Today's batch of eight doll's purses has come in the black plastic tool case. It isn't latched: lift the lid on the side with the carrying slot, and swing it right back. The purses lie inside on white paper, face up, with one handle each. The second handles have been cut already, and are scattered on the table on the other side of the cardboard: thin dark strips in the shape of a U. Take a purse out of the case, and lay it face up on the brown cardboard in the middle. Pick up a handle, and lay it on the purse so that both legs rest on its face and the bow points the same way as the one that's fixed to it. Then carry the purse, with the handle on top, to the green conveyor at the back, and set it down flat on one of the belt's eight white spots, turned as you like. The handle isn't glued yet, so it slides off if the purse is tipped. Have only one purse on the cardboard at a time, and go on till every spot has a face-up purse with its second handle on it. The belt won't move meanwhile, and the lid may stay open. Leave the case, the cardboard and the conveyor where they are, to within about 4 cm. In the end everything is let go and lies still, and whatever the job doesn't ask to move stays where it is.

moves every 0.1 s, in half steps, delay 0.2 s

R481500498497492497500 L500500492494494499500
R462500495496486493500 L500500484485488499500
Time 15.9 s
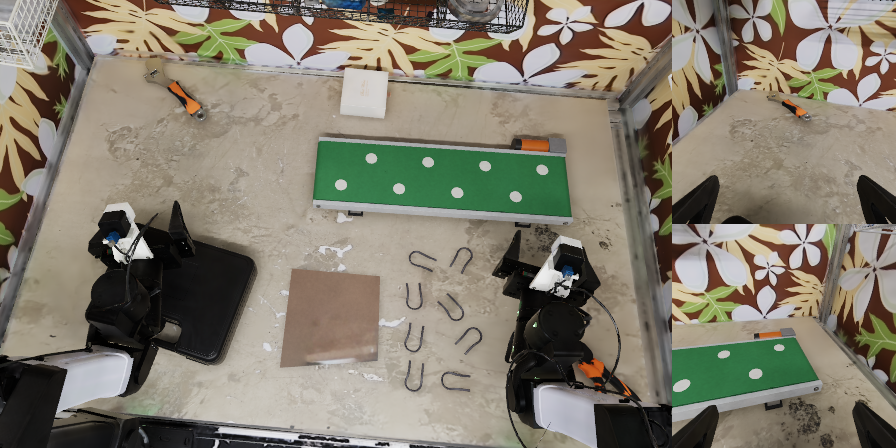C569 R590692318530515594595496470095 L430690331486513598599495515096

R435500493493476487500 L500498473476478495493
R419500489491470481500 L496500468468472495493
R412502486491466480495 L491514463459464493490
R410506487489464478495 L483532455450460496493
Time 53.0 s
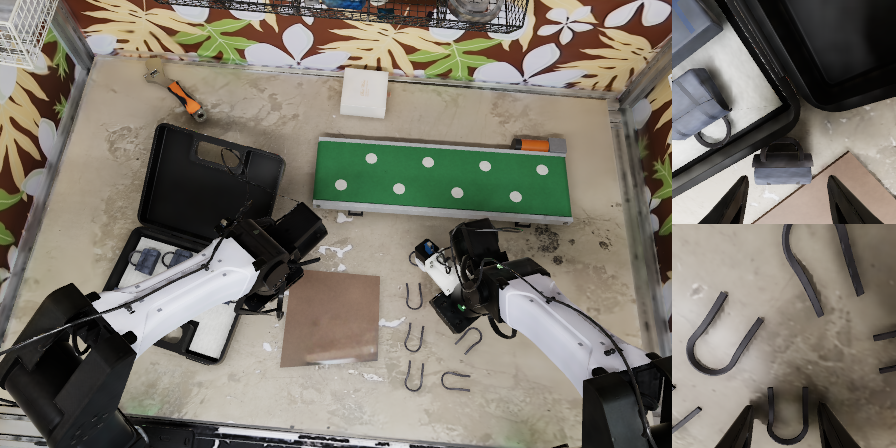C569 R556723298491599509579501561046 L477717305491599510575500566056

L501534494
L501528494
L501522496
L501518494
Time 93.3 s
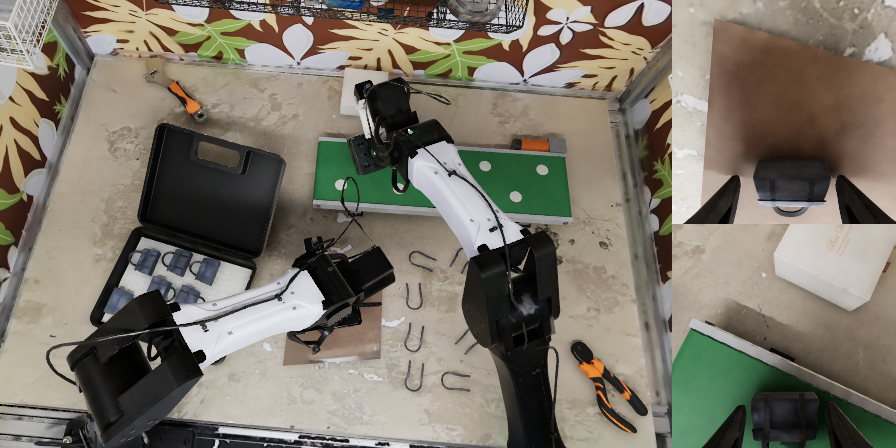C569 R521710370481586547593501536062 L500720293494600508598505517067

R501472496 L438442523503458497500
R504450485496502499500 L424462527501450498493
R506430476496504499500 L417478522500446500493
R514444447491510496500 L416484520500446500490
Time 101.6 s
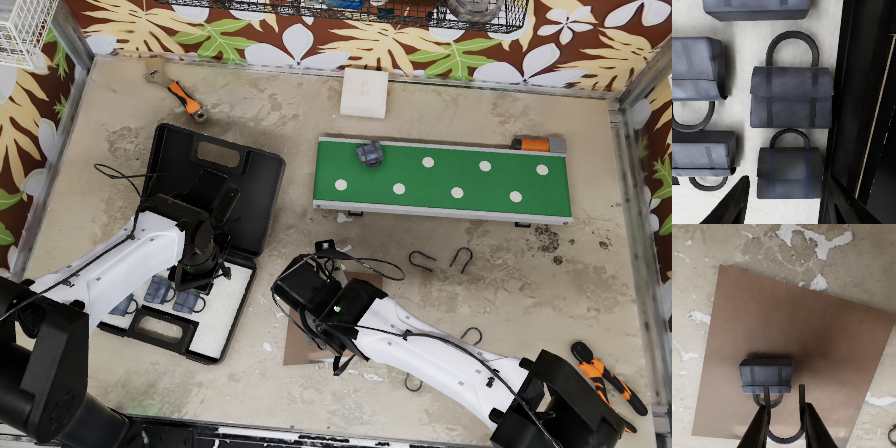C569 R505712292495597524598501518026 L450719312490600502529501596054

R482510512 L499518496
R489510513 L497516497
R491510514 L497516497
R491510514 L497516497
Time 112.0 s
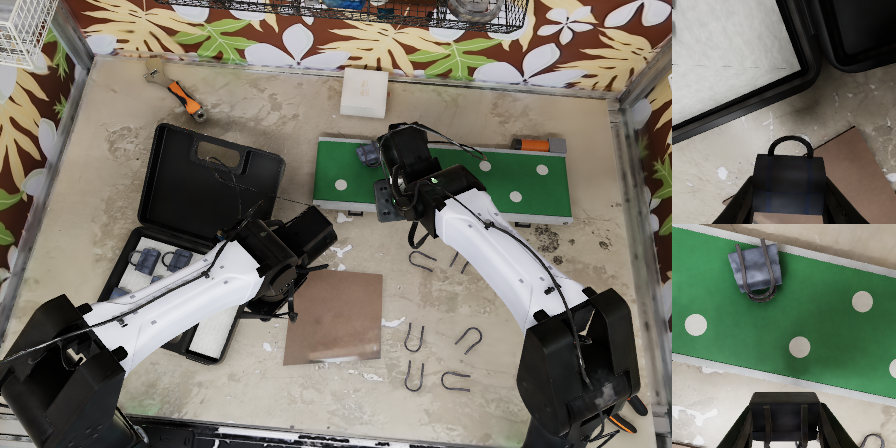C569 R533701342495591542599499515044 L482711300492600506566501575045

R535526561490492502490 L572516474497524503490
R536526563491492504490 L574516476497526503490
R535526559491492504490 L557526482499520502490
R530528548491492504490 L538532489499516502490
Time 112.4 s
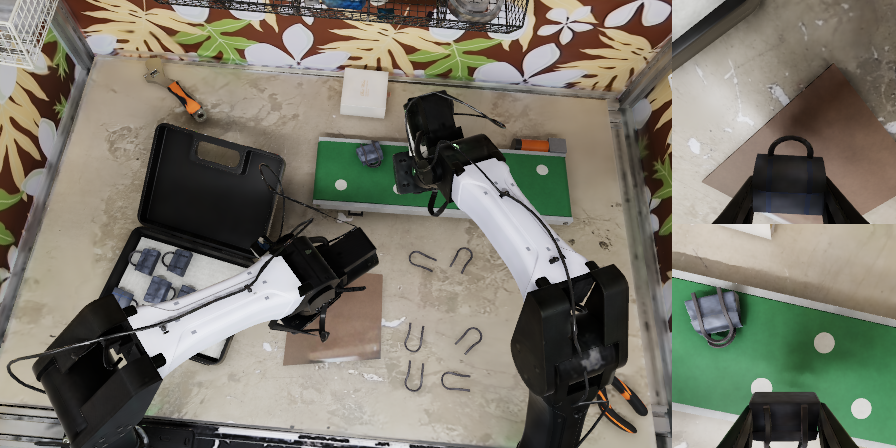C569 R541701354495591542599498515044 L495713295493599507576501565045

R522528538491492504490 L522532497499510502490
R512536526489492505490 L515530504499506502490
R507542519489492505490 L512526505
R506546515489494505490 L509522504
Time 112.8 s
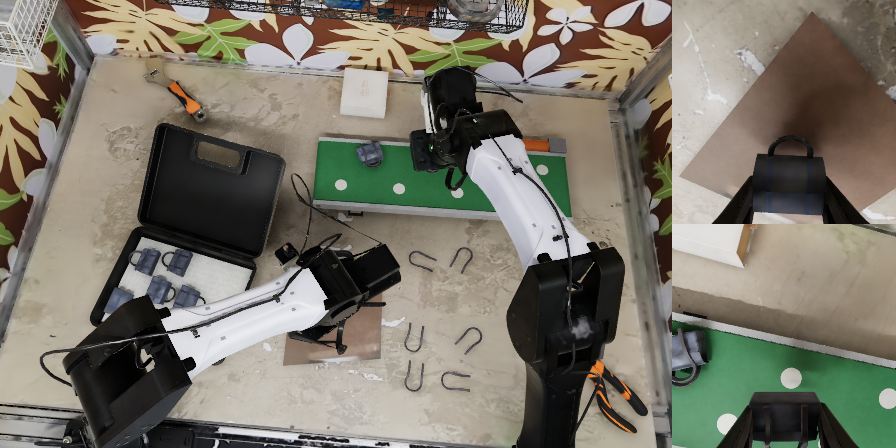C569 R548701364495590542599498515044 L500716292492599507580502560045

R505546511491494504490 L507520504
R503540512491496506490 L505518503
R498538507493496506490 L502522501
R493538506494496508490 L500526500
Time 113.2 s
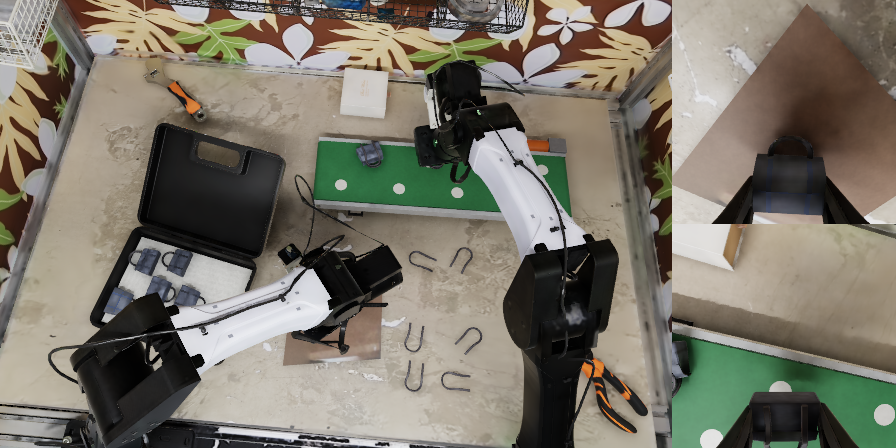C569 R550703367495591541599498517044 L501718293493599507580502559045

R492544502493496506490 L498530500
R492546502495496505490 L498528500
R492546502493496506490 L498524500
R492544500493498506490 L498520500
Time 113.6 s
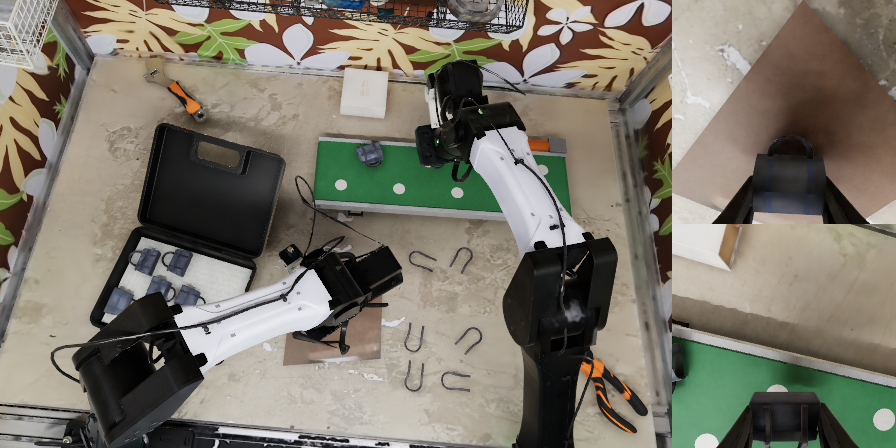C569 R550704367495591541599498517044 L502719293493600507580501559045

R494540499493498506490 L498518500
R492538500493498506490 L498518499
R494538499493498506490 L498516499
R495534497493498506490 L498514499
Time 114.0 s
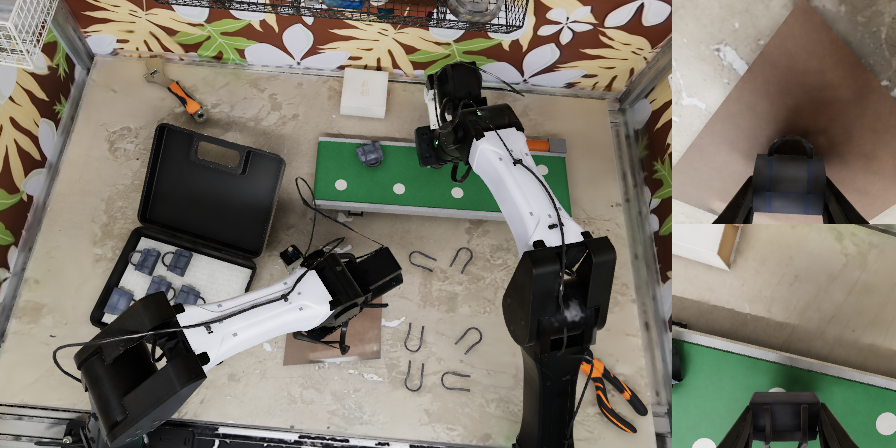C569 R550705368495591541598498517044 L502720293493600507581501559045

R498522499495498503490 L498508500
R498508499
hold
R498496500
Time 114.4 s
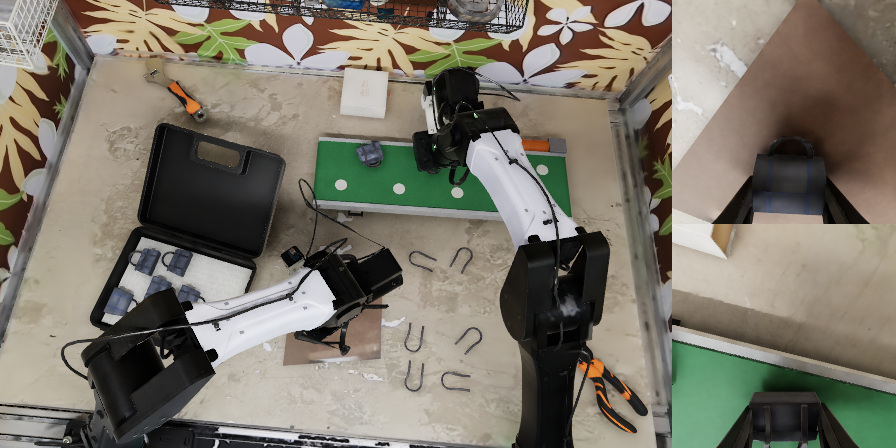C569 R550710367493592538598501518044 L502722293492599506581503558045

R499496502
R500496502
R500496502
R500496502
R500496502
R500496502
R500496502
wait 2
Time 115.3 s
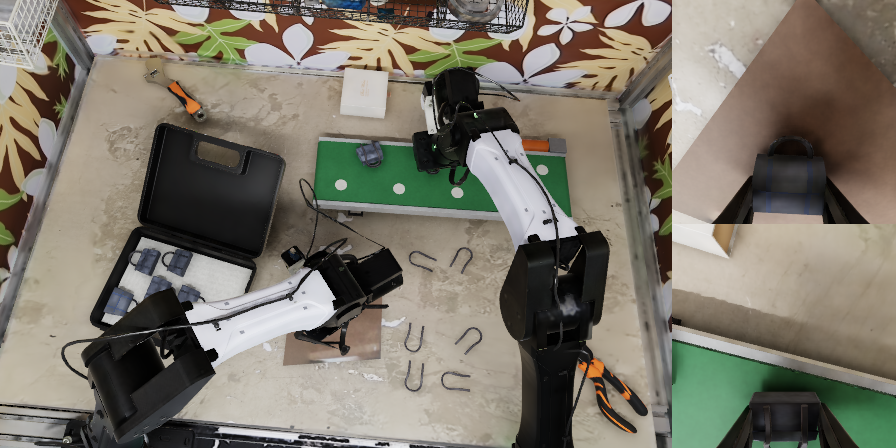C569 R550710367492592538598501518044 L502722293492599506581503558045

hold
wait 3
R500510500 L500498500500500500524
R500518500 L500498500500500500524
R500522500 L500498500500500500516
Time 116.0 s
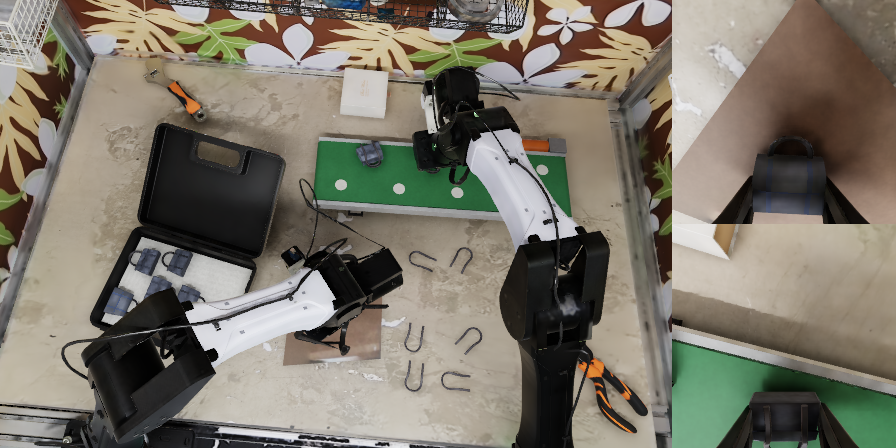C569 R550710367492592538598501518044 L502722293492599506581503558048

R500524498
R501524496500500500514 L500480500
R501520496 L500460500
R500512498500500500521 L486440501500496500500
